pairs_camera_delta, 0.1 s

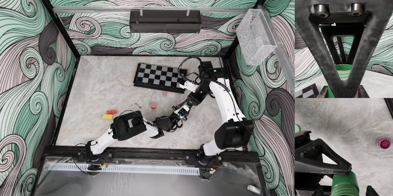R 236 14 883, -23 44 86, 64 -60 48, 52. L 225 28 905, 69 -72 7, 72 68 -11, 32. Camera 995, -2 -46 -89

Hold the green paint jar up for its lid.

R: position x=+2 y=-5 z=-9 rotation rx=-0.1 ry=+0.0 rz=+0.0 grip=+1 | L: position x=-3 y=-4 z=+1 rotation rx=+0.0 ry=-0.2 rz=-0.5 grip=-32
